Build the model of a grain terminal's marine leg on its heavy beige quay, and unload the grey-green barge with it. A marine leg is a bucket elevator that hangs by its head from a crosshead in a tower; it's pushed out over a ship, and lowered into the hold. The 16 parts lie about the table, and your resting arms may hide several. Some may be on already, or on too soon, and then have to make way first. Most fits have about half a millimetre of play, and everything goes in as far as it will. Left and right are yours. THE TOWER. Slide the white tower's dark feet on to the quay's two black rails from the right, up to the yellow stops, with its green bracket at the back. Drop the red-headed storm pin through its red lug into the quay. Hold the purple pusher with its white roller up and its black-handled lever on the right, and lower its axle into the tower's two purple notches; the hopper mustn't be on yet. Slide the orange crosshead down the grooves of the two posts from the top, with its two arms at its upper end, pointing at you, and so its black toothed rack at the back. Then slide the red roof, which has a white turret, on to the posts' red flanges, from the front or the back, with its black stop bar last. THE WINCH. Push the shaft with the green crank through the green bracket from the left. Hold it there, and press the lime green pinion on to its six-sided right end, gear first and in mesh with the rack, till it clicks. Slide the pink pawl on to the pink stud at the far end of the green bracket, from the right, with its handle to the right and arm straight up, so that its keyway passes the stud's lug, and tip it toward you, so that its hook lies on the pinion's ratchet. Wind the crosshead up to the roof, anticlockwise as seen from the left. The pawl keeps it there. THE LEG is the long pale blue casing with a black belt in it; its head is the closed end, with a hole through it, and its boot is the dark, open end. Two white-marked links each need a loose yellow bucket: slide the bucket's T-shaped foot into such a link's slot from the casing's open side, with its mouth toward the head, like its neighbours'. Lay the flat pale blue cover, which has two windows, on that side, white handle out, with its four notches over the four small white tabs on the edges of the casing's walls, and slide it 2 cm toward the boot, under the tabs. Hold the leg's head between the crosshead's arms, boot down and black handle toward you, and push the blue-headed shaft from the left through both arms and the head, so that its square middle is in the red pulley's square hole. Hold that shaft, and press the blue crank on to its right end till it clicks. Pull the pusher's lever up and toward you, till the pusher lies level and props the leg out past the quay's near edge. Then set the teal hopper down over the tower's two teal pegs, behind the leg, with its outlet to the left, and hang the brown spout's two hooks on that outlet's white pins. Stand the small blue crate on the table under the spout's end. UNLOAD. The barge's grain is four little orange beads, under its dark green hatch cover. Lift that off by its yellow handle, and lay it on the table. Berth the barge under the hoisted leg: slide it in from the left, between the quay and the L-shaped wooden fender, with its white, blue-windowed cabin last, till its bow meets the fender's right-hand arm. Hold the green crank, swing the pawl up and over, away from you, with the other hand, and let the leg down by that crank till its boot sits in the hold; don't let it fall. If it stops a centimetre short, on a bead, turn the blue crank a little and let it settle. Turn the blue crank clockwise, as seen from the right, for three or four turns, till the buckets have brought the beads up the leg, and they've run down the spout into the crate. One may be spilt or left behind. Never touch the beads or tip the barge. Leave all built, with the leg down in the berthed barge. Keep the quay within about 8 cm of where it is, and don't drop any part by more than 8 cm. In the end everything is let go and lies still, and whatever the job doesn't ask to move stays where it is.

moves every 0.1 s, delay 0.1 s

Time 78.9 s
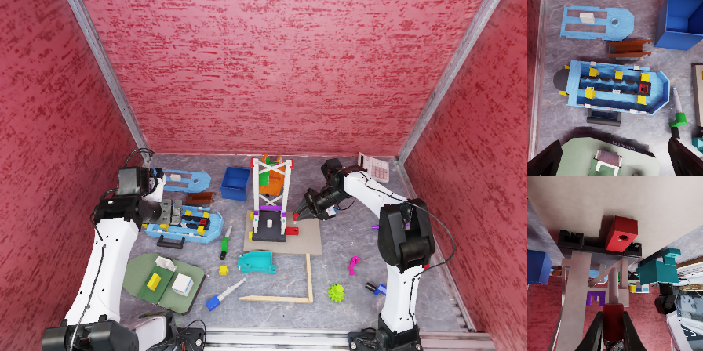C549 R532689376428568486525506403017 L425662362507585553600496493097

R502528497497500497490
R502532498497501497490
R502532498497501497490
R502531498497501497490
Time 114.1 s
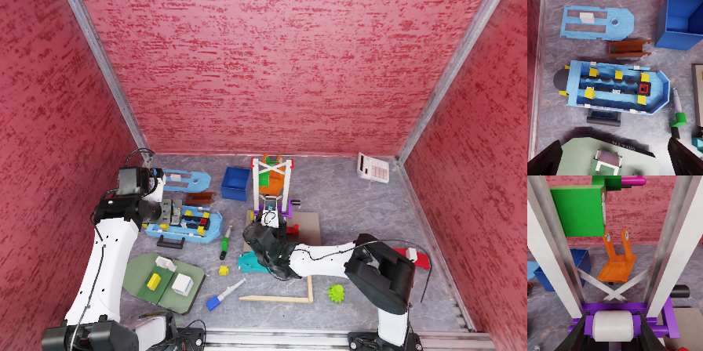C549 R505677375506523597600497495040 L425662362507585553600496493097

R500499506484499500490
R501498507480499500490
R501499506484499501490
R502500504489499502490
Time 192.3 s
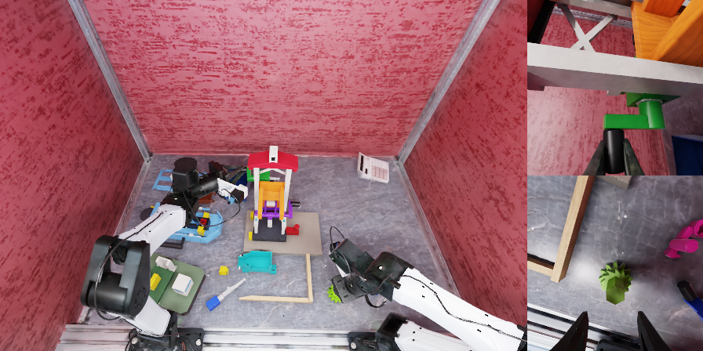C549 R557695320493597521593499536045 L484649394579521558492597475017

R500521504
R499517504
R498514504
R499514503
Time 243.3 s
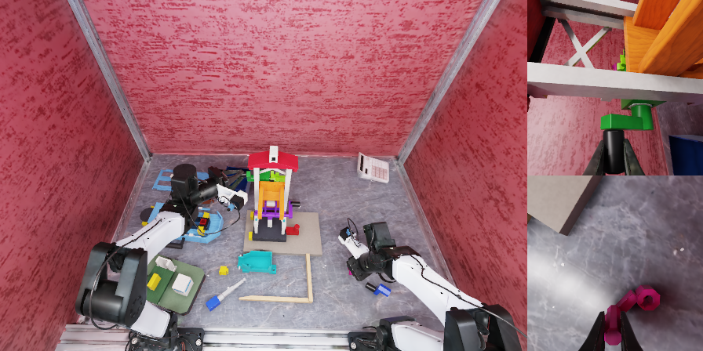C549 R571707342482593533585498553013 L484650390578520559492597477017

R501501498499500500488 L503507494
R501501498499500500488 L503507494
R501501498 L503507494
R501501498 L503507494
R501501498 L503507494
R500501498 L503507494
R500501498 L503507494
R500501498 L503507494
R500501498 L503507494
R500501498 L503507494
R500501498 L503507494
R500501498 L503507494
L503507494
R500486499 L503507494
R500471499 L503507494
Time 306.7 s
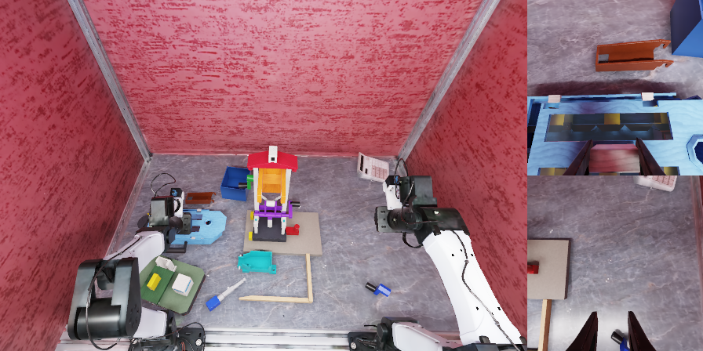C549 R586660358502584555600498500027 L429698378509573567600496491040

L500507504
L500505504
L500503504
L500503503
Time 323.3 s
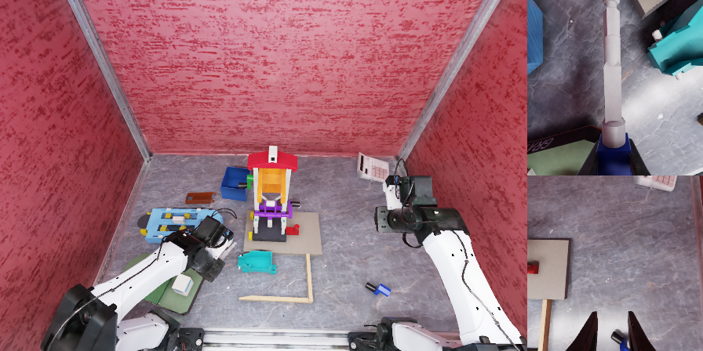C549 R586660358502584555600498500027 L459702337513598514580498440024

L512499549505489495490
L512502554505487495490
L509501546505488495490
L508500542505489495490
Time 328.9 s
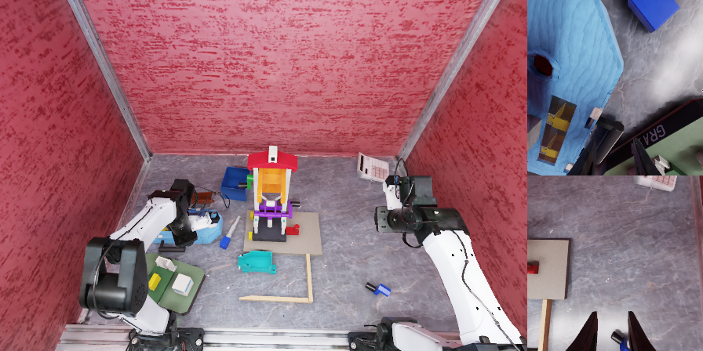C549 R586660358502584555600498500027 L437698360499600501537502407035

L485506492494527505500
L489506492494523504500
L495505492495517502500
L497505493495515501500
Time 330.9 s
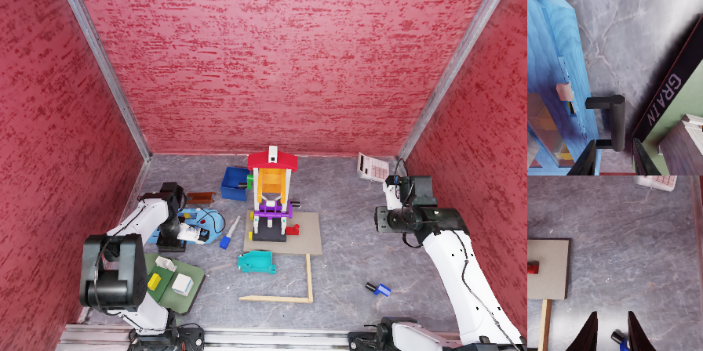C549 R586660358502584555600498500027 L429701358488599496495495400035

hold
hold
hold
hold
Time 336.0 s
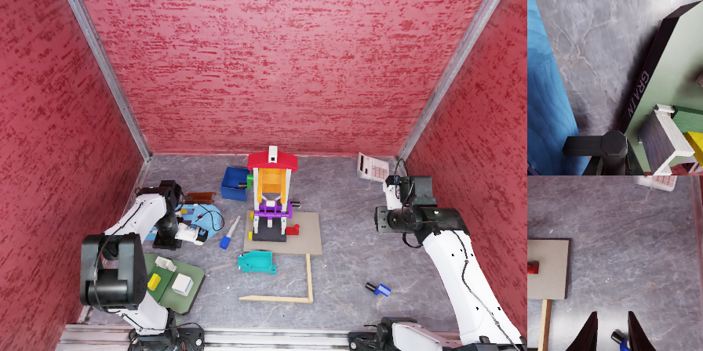C549 R586660358502584555600498500027 L429698354491599486496486401018

L497483515509500502490
L497486512508500502490
L498492508505500501490
L499498504
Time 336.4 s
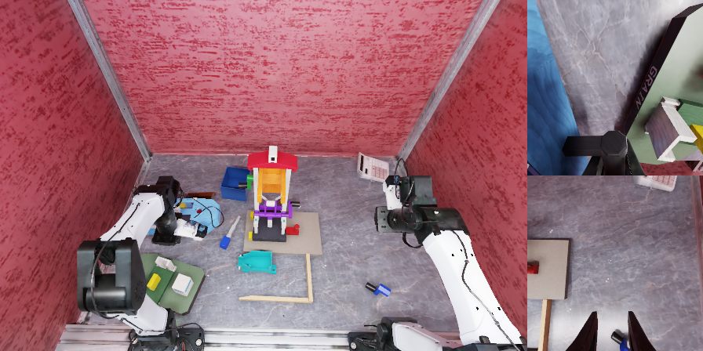C549 R586660358502584555600498500027 L429693357491599493496493400018

L499501502
L499502501
L499502501
L500502501
L500502501
L500502501
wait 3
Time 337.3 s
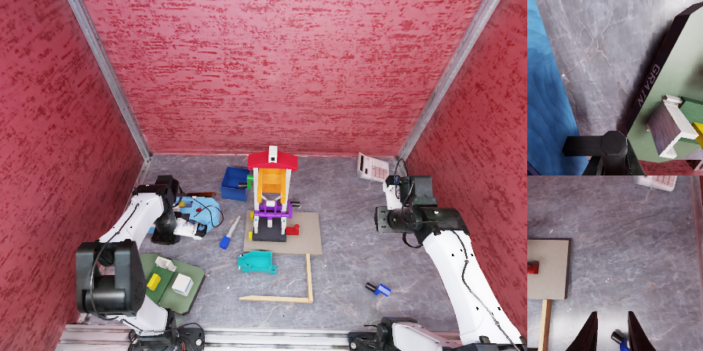C549 R586660358502584555600498500027 L429693357490599494496494400018

hold
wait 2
R485499496503494503512 L510494497501499494490
R470497492506488505512 L519487494503497487490
R467497490507487505507 L522484493503497485490
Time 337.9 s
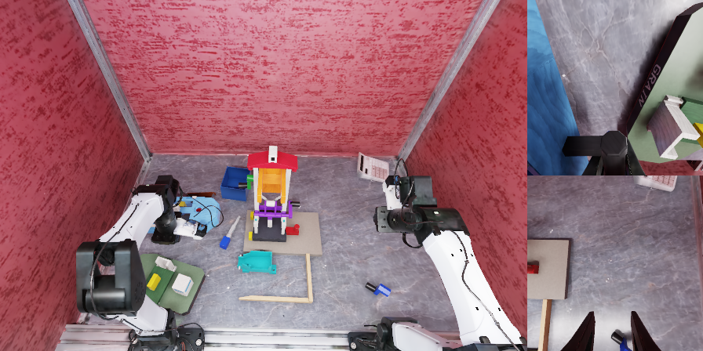C549 R586660358502584555600498501033 L429693357491599494496494400018

R462494489509485507500 L527477492505495481490
R460493491510484508500 L531473491506494479490
R463495493508485507500 L529474491506494480490
R461494493509484508500 L532473491506494478490
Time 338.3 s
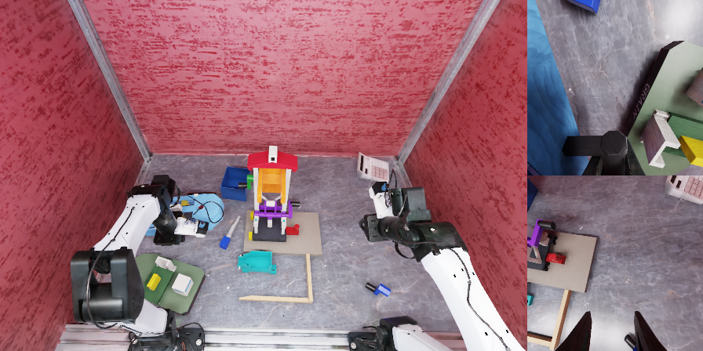C549 R573659353487579560598503518039 L435689355506600497499497400018

R459493493510484508500 L534472491506494476490
R463494492509486507500 L532476491505495478490
R461491492510485508500 L534474490505495477490
R459490493511485509500 L537474489506496475490
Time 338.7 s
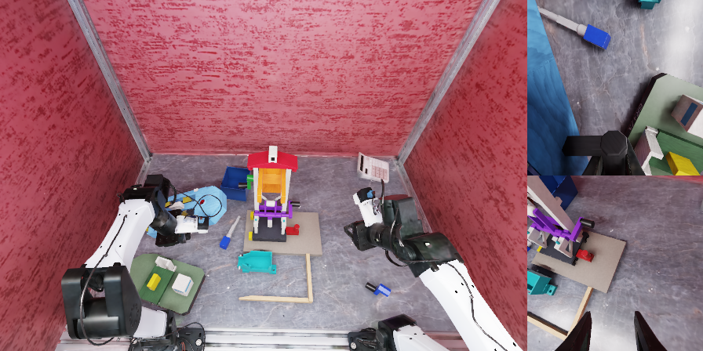C549 R562658349472573563593506535039 L440682354523597503505503400018

R463492494509487509500 L534477489505496477490
R461491493510486509500 L536476488505496475490
R459489493511485510500 L538477487504496474490
R463490493510487509500 L535480488504497475490
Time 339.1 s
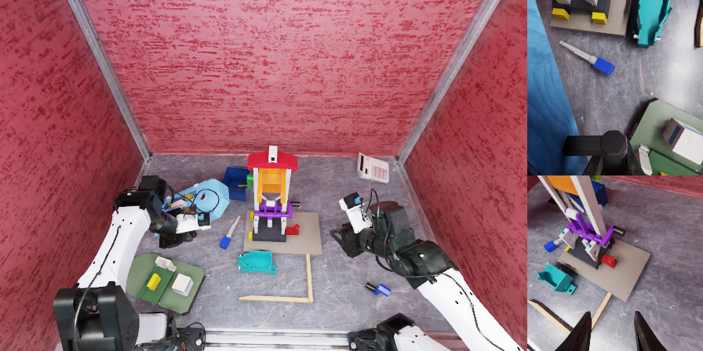C549 R550657345457566562586508550039 L447676351538592510511507401018

R461488493510486510500 L536477489505497474490
R459487493511485510500 L538474491506497473490
R462488493510486510500 L536475494507498475490
R460487492510486510500 L538472494508498474490
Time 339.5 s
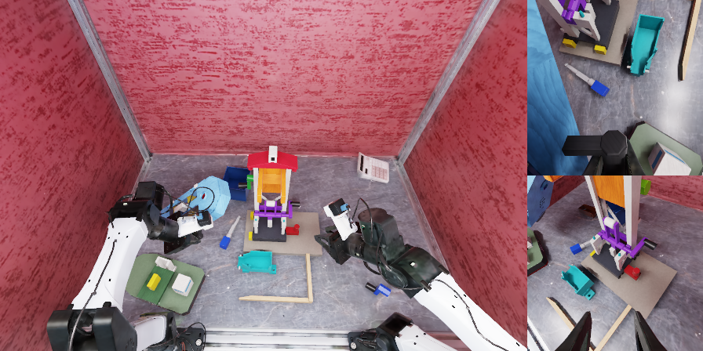C549 R540657342445559560578509563039 L452672348551585514518506402018

R458486492511485511500 L539470494509499472490
R461487493510486510500 L537472495509500474490
R460489492510485510500 L538469495510500473490
R458487492511484510500 L540466495511500472490
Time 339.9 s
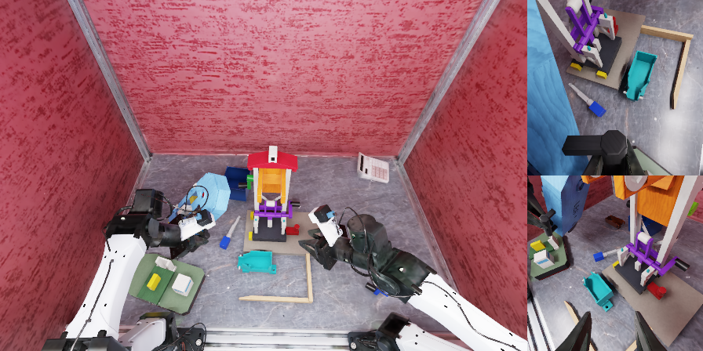C549 R528655338431549554565508576039 L459667345565572523527506404018

R461487491511485509500 L536468496510501474490
R459486490512484509500 L537464496511501473490
R458485489513483510500 L537462497512501473490
R462487490512484510500 L533465497512502476490
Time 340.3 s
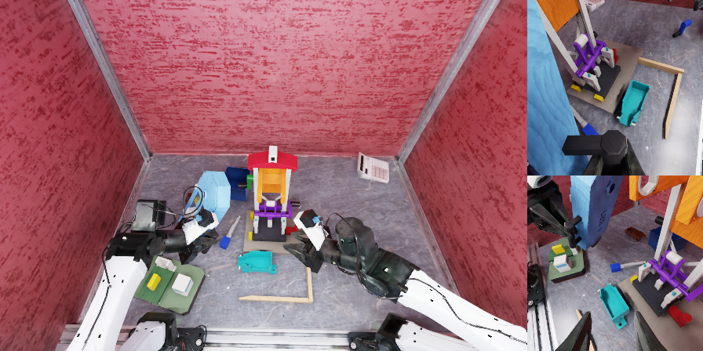C549 R516654334421540546552506585039 L467663343576558530535503406018

R462487490512485510500 L532461497513502476490
R465486490512485509500 L529460500514501477490
R466485489511486509500 L528462499515501478490
R472486491510488508500 L523464500514501482490
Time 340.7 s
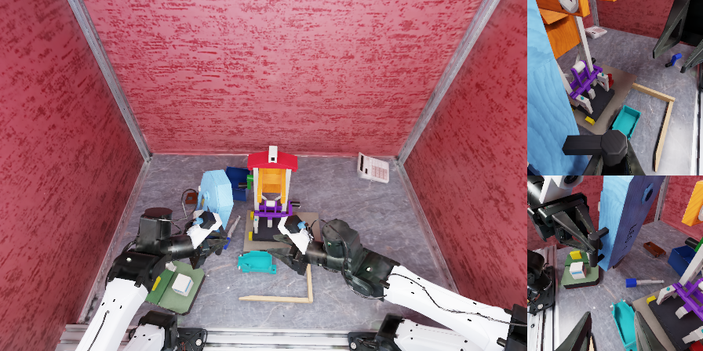C549 R507653331413533537540503591039 L473659340583544534538499408018

R482486494508492507500 L520465503515500484490
R489486497506495506500 L517465504516499486490
R494488498505497505500 L515468503516499487490
R496491498504497504500 L513468502516499488490
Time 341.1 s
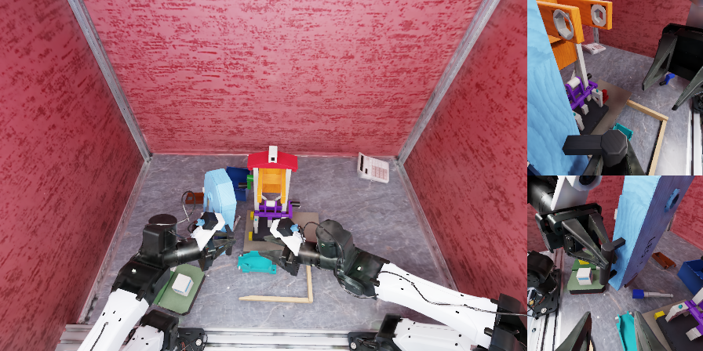C549 R501652330409527532533500594039 L479656339588532537540494409018

R496493498503497503500 L512468502516500488490
R497495498503498502500 L511468501517500489490
R497497499502499501500 L511468500517500489490
R498498500 L510468500517500490490
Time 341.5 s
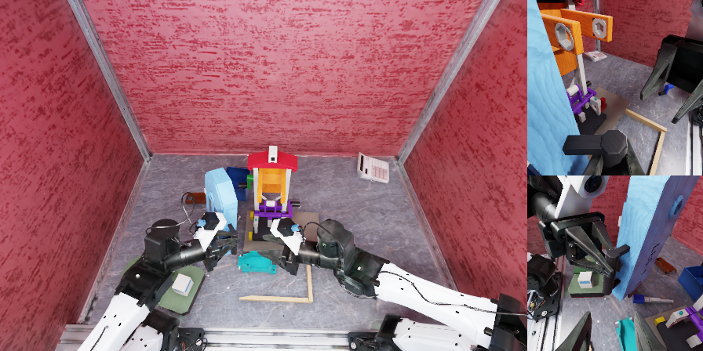C549 R501650329408525531531498595039 L482654339588526539542492410018

L508469500517501491490
L505471501517501493490
L504473500516501494490
L504474499516502495490
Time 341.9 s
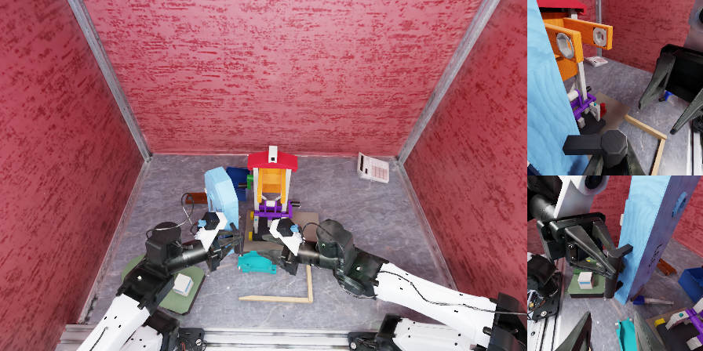C549 R500650329408524530531497595039 L483653339588522541544491411018

L504475498516502495490
L505475498516503495490
L504475498515503495490
L503477500513502496490
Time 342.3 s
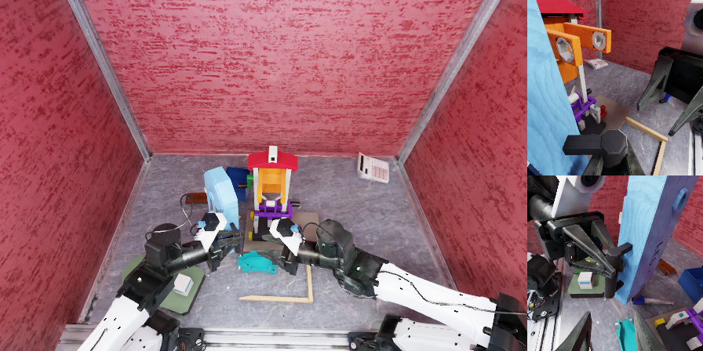C549 R500650329408524530531497595039 L483652339589520542543493410018

L502481501511502497490
L502485500509502498490
L502489500507501498490
L501493500504501499490
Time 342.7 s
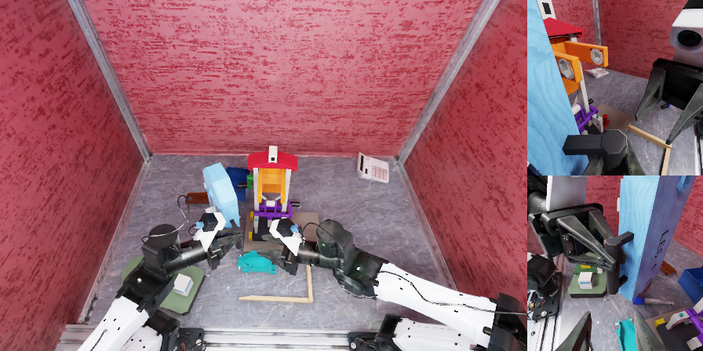C549 R500650329408524530531497595039 L484648339590514542542500409018

L501497500
hold
hold
hold
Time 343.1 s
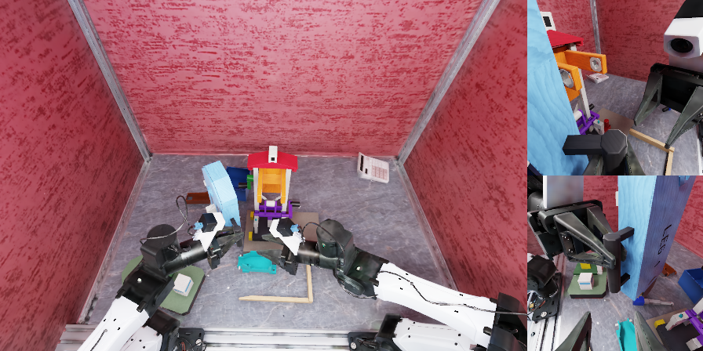C549 R500650329408524530531497595039 L484646339590512541541503409018

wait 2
R490504503500499500500
R479508506501498499500
R472509508
R473505509
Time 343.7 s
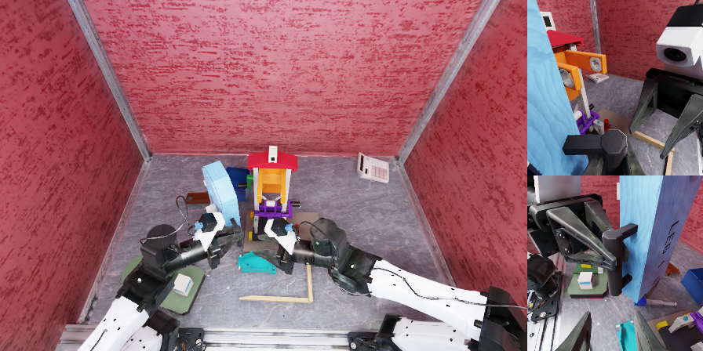C549 R496653330408527528529498596039 L484646339590512541541503409018

R479497508503499503500
R483493508504500504500
R486493507504500504500
R487495505503500503500
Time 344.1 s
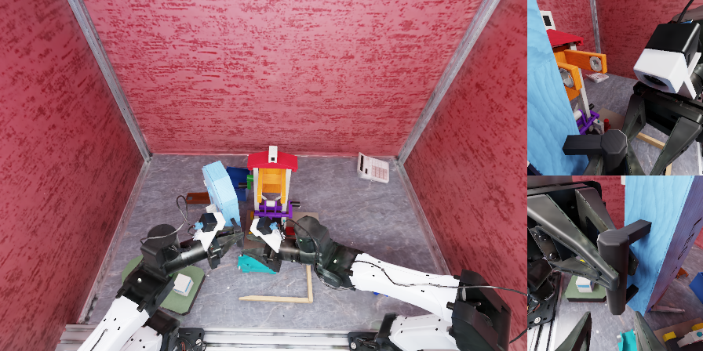C549 R490655332408527527527498596039 L484646339590512541541502409018

R489496505503501503500
R490496505502501503500
R493496504502501502500
R492497504
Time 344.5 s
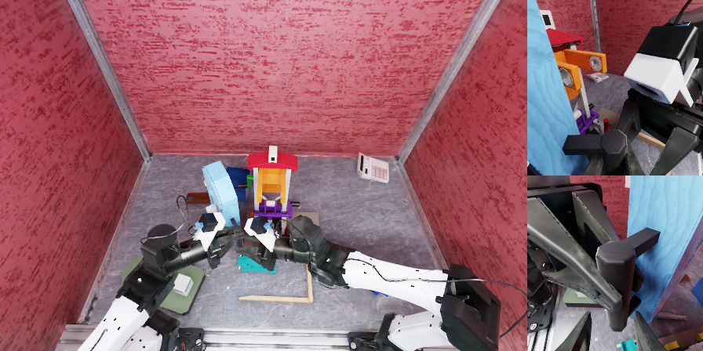C549 R486656333407526527527497596039 L484647339590512541541502409018

R492497504
R493498504
R496498503
R498497503
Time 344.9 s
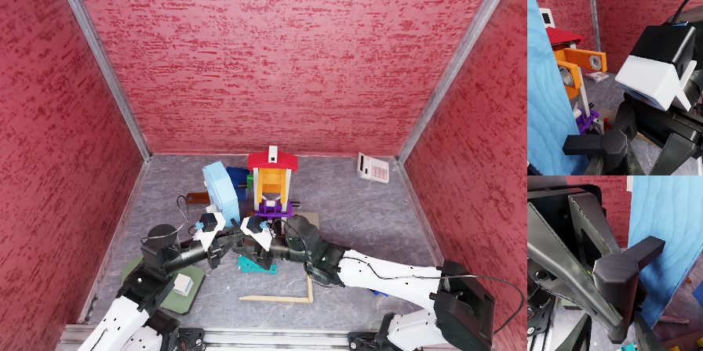C549 R484656334407526527527497596039 L484647339590513541541502409018

R499496502
R499496502
R499497502
R499497502
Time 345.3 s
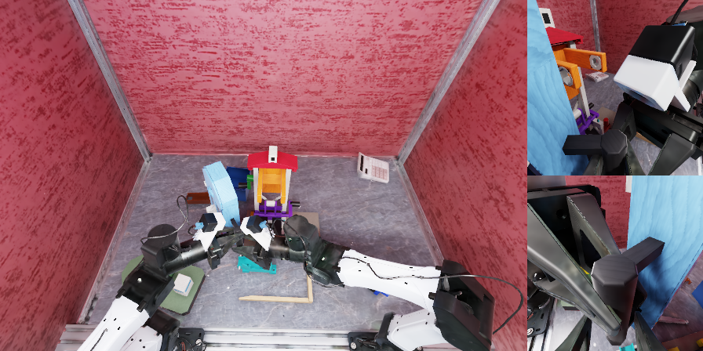C549 R484656334407526527527497596039 L484647339590513541541502409018

hold
hold
hold
hold
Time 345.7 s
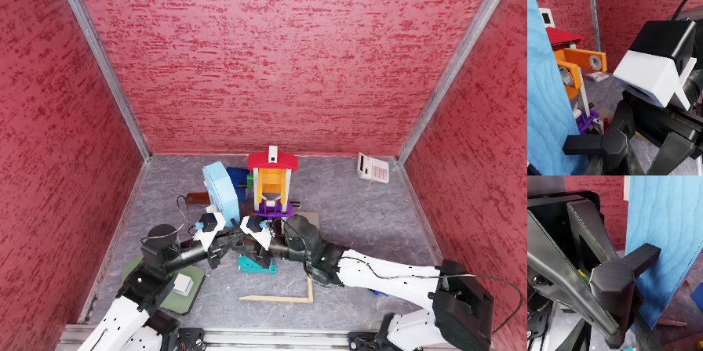C549 R484655334407525528528496596039 L484647339590513541541502409018

R500502500
R501504501499501501500
R501504500
R501504500
R502506499
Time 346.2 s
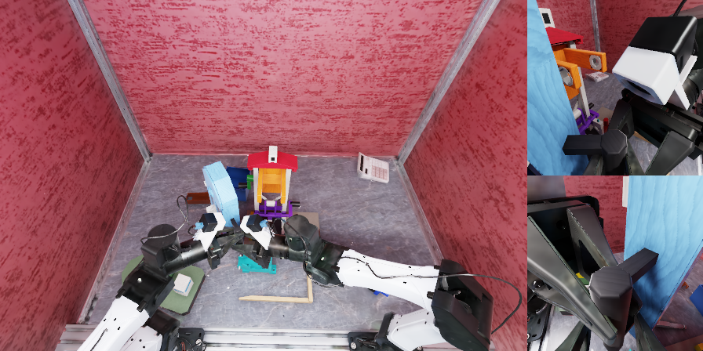C549 R483654334407523528528495596039 L484647339590513541541502409018

R502508499
R502508499498500498461
R502509498497500498461
R502509498498500498483
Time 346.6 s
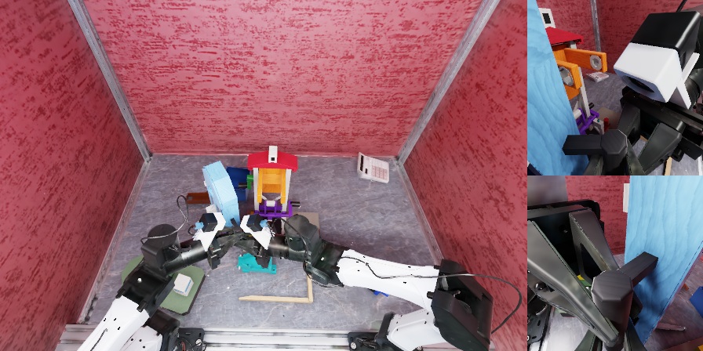C549 R483654334407522528528496596018 L484647339590513542542502409018

R502509499498500498483
R502509499499500498483
R502508499
R502508499
R502507499 L499498500
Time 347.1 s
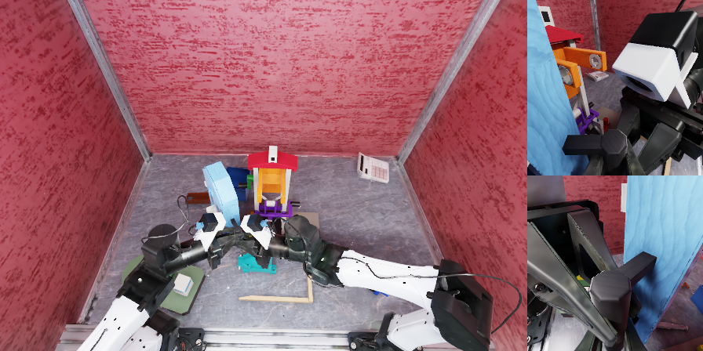C549 R483654334407522528529497596018 L484647339590513541541502409018

R502507499 L499497500
R502506500 L499497500
R502506500 L500497500
R502506499 L500497499
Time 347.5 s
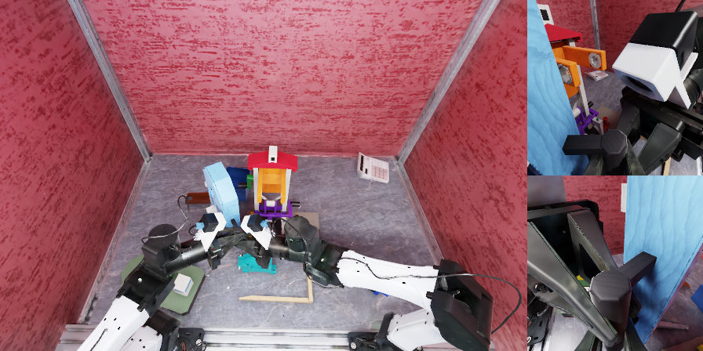C549 R483654334407522529529497596018 L484647339590513541541501409018

R501506499 L500497499
R501505499 L500497499
R501504499 L500497499501500499518
R501502499 L500497499501500499518
R501501499 L500497500501500499515
R499498497 L499496502
R499497497 L500495502
